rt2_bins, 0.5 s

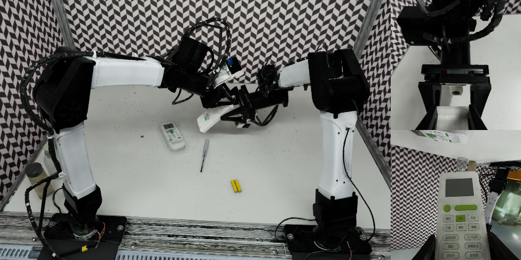R 334 -41 158, -22 96 -19, -94 -26 -21, 55. L 327 -57 213, 36 -75 -56, -93 -27 -24, 33. Camera -393 4 707, 75 4 -66, 5 -100 0

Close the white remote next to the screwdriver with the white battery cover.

0 128 129 128 128 128 128 121 124 127 147 127 128 128 159
